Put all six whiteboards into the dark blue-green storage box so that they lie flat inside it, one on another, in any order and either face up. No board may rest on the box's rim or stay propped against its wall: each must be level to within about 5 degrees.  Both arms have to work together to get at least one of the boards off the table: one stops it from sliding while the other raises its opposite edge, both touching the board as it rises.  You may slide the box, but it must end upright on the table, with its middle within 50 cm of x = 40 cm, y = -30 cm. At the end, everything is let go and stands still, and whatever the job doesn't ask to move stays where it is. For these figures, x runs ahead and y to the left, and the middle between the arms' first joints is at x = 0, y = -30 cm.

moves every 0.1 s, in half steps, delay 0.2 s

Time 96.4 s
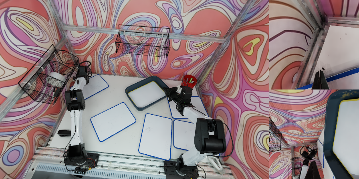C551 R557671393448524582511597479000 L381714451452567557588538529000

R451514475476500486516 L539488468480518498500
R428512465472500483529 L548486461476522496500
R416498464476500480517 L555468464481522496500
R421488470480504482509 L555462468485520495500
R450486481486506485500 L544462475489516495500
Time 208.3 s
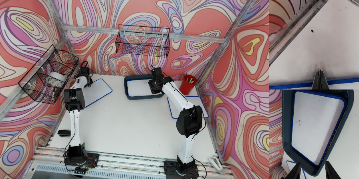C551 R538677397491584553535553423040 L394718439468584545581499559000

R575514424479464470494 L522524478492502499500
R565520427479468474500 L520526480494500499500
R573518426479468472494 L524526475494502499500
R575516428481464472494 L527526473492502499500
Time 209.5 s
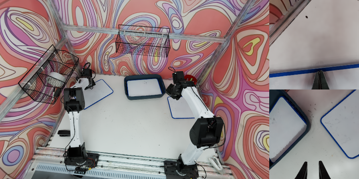C551 R569676381500590544579527445018 L401717434469583546582499557000

R571528445479462476494 L525532469492502499500
R561526450480468480500 L523530471492500499500
R567528451480466478500 L531532465492502499500
R568528455480462478500 L540532460492502499500
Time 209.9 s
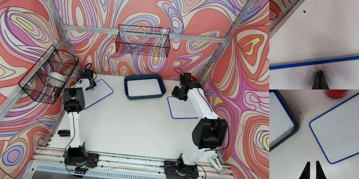C551 R583678378505591542590514458011 L404717431470583546583499556000

R554528456480466480500 L538532460492502499500
R562532461480466480489 L542532460492504499500
R565536467480462478489 L542532458492504499500
R553536470480466482500 L534532460492502499500
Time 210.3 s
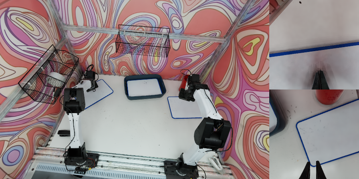C551 R592679377509591540595504470007 L408717428470583547584499554000

R564544475480466480500 L534532462492502499500
R566552481478464480500 L533530465492502499500
R554554482478468482500 L525530467492500499500
R561554488478466482500 L523530468492500499500
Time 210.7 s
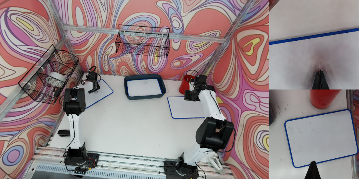C551 R603679376513590540599492485000 L413717425471583548585499553000

R564550493480464480500 L519528472492500499500
R554544495482468484500 L515528472492500499500
R562542500482468482500 L512528477490500499500
R565540505484464480500 L508528479492500499500
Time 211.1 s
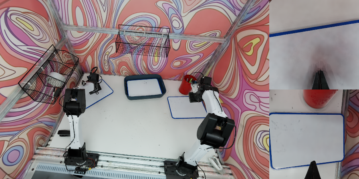C551 R613684377517591538598481501000 L416717422472583548585499552000

R555536504484470482500 L506528481492500499500
R561542504484468482500 L506528481492500499500
R563546508482466480500 L506528481490500499500
R553542507484470484500 L506528481490500499500
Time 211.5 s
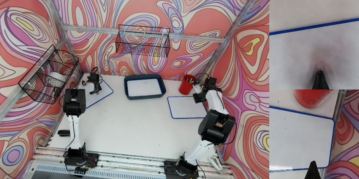C551 R624687379521590539594471516000 L417717422472583548586499552000

R555546510482468482500 L506528481490500501500
R558550514482466482500 L506528481490500501500
R547544511484470484500 L506526481490500499500
R554550513482470484500 L504526481490500499500
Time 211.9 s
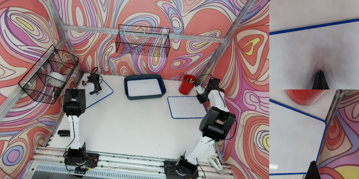C551 R634691383526588539587461530000 L417717422471583548585499552000

R554554515482466482500 L502524484490502499500
R546548515482472486500 L503524486492502499500
R548558517482470484500 L503524486492502499500
R548562519480468484500 L503522486492502499500
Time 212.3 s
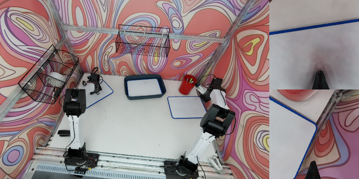C551 R645695390530586542575451545000 L417717422470582549585499553000

R540556516482472486500 L503522486490502499500
R535564512482468484500 L503522486490502499500
R527566505480468484500 L503522486490502499500
R521558504483472488500 L503522486490502499500
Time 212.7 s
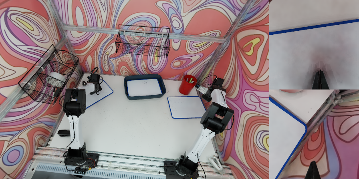C551 R652699395533584544563446556000 L417717422470582549585499553000

R512562497485482493500 L503522486490502499500
R503564488488490499500 L503522486490502499500
R496564484488496503500 L503522486490502499500
R492572479487500507500 L503522486490502499500
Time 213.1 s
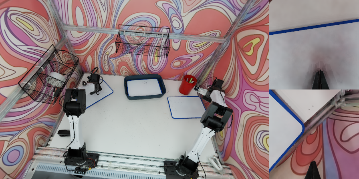C551 R656702398535581546549442565000 L417717422470582549585499553000

R491576475485502510500 L503522486490502499500
R489578473485502512500 L503522486490502499500
R489580471483502512500 L503522486490502499500
R487580471483502512500 L503522486490502499500
